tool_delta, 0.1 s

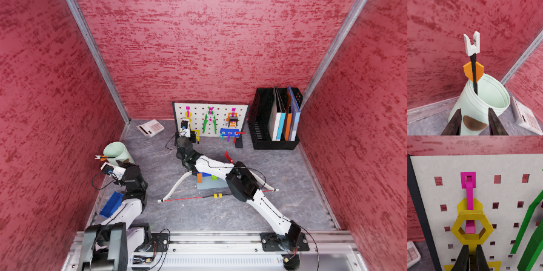R -73 669 619, 9 -6 99, 100 1 -9, 8. L -393 697 392, -78 8 61, 53 -43 73, 33. Camera 879, 1 77 63, 100 -2 0

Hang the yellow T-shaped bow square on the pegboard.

R494499508504498496492 L500500500500500500499
